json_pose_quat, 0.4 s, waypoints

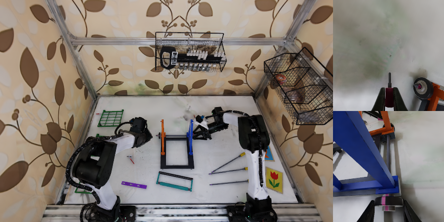R 403 -97 23, -12 87 -48, 96 -1 -26, 38. L 379 183 40, 51 -16 -85, 39 -83 39, 11. Camera -130 63 898, 63 0 -77, 0 -100 0
{"right": {"position": [0.403, -0.097, 0.023], "rotation": [0.433, -0.655, -0.556, -0.272], "gripper": 0.038}, "left": {"position": [0.379, 0.183, 0.040], "rotation": [0.149, 0.929, 0.246, 0.234], "gripper": 0.011}}

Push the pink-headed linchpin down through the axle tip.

{"right": {"rotation": [0.434, -0.656, -0.555, -0.272], "gripper": 0.036}, "left": {"position": [0.369, 0.153, 0.050], "rotation": [0.223, 0.859, 0.461, -0.006], "gripper": 0.000}}
